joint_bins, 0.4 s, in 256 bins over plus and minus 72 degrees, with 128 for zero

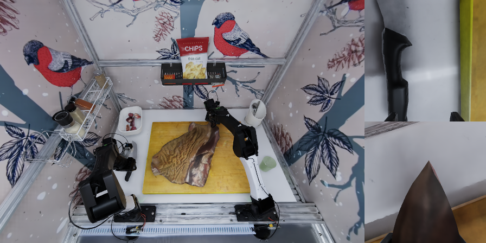R joints 20 143 128 -46 24 35, 577 -164 66, 54 -22 -81, -36 -93 2, 50. L joints 26 78 49 -59 14 30, 212 357 73, 12 -20 -97, -11 -98 18, 47. Camera -126 62 876, 65 0 -76, -1 -100 -1

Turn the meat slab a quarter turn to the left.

132 131 129 140 127 119 96 128 127 127 127 129 128 142
